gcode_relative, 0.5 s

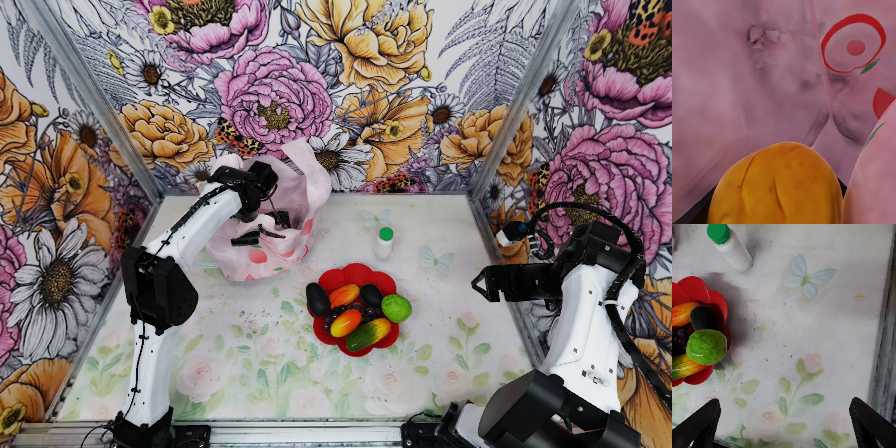R 258 -403 223, 47 24 -85, 17 -97 -18, 94. L 463 190 144, 27 33 -91, -91 -21 -35, 72. Camera -63 -60 797, 64 -1 -76, -1 -100 0

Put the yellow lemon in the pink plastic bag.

T2 G91 G1 X-2.7 Y14.5 Z-44.4 A2.1 B6.8 C-2.8 S67.2
